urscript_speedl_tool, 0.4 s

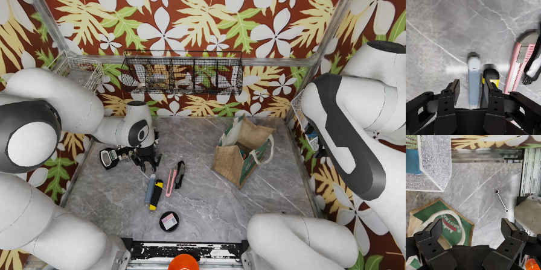R 356 506 378, 2 100 4, -1 4 -100, 85. L -243 798 450, -1 96 -29, 100 0 -4, 36. Camera 887, 0 77 63, 100 -1 0

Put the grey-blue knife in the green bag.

speedl(in_tool([0.000, 0.000, 0.000, 0.00, 0.00, 0.00]), a=5) # right
rq_move(0) # right
speedl(in_tool([0.014, 0.001, 0.037, 0.00, 0.00, 0.00]), a=5) # left
rq_move(145) # left
